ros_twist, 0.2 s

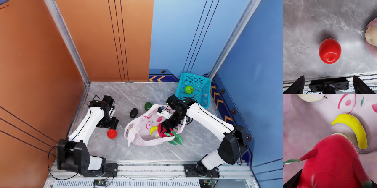R 204 -95 156, -18 35 -92, 62 -68 -38, 84. L 221 267 139, -1 0 -100, -15 -99 0, 82. Camera -124 66 905, 63 -1 -78, 0 -100 1

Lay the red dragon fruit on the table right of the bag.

right_twist: {linear: {x: 0.008, y: -0.128, z: -0.010}, angular: {x: -0.03, y: -0.14, z: -0.71}}
right_gripper: {position: 0.078}
left_twist: {linear: {x: 0.000, y: 0.000, z: 0.000}, angular: {x: 0.00, y: 0.00, z: 0.00}}
left_gripper: {position: 0.084}
